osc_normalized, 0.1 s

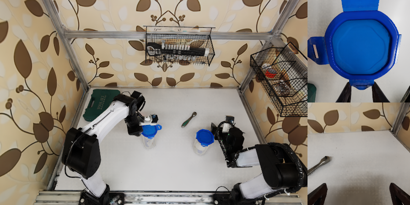R 363 -305 93, 94 -7 -34, -8 -100 -1, 95. L 288 152 147, 3 -14 -99, -97 -24 0, 33. Camera -134 67 885, 64 1 -77, 1 -100 0

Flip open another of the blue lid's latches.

[0.000, 0.000, 0.000, 0.000, 0.000, 0.000, -1.00, 0.032, -0.002, 0.008, 0.078, 0.005, -0.080, 0.46]
